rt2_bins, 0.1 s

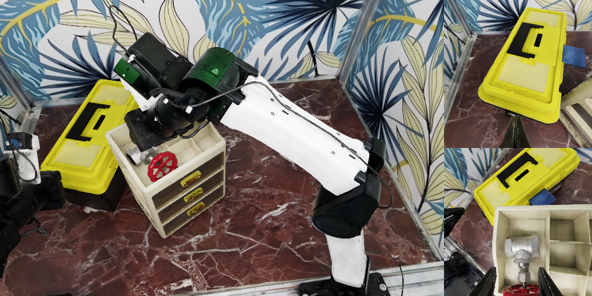R 265 88 334, 41 47 -78, 55 -81 -20, 46. L 257 299 235, 82 -1 -57, -1 -100 0, 0. Camera -120 -7 774, 60 -8 -80, -13 -99 0

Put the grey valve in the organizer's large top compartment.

0 128 128 128 128 128 128 130 128 128 128 128 128 128 255
